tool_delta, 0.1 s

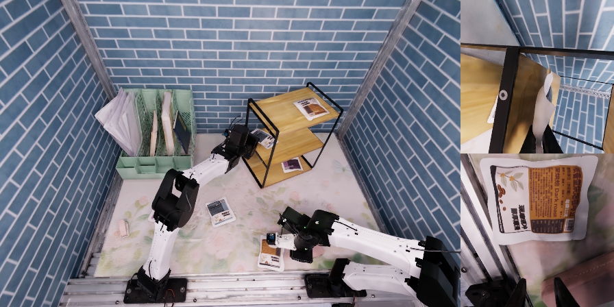R 246 834 247, -5 100 1, 18 0 98, 29. L 127 699 659, 57 39 72, 25 -92 30, 5. Camera 898, 2 77 64, 100 -2 0

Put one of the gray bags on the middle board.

R500500500500500500501 L490508508493494500495
